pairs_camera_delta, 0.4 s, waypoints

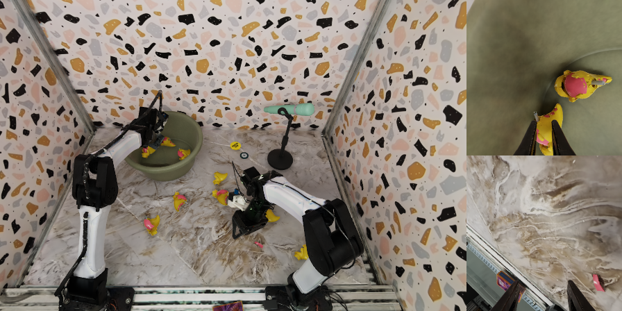R 26 260 829, -40 78 48, 76 -2 65, 49. L -354 -76 1081, -18 -1 98, 83 54 16, 15. Camera 876, 3 -65 -76

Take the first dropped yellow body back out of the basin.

R: position x=+0 y=+0 z=+0 grip=+1 | L: position x=+46 y=+6 z=-19 rotation rx=-5.0 ry=+17.5 rz=-31.0 grip=+21
